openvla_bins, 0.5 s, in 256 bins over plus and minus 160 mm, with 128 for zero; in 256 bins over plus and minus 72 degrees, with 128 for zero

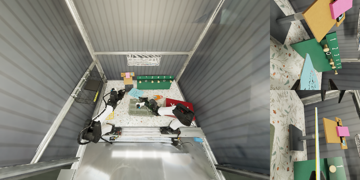R 51 88 848, -69 -49 53, 7 -77 -63, 4. L -120 14 856, 44 -51 74, 31 -68 -66, 36. Camera 897, -2 -61 -79

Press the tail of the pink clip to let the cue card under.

126 122 130 140 122 117 0 112 83 142 136 119 142 206
